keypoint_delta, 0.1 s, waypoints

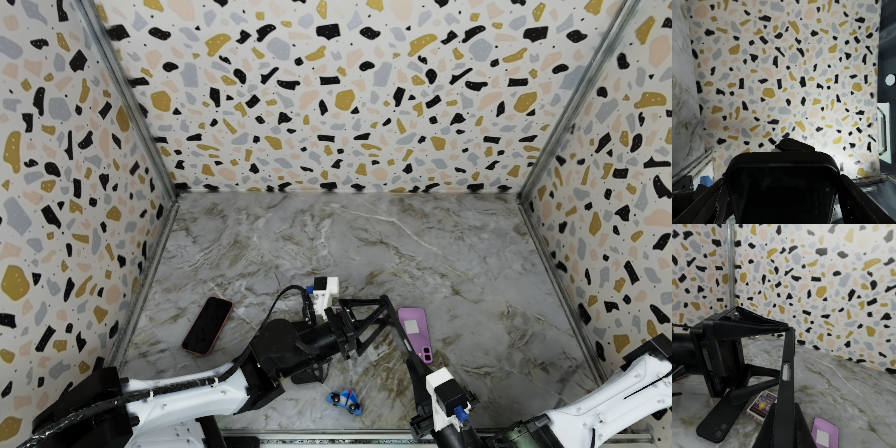R 135 593 216, -40 -2 92, 91 -14 39, 9. L 86 608 311, 91 -14 39, -13 -99 -7, 74. Camera 889, 1 76 65, 100 -1 0

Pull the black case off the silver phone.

R493504489494500494477505490 L514496508505518501500491497
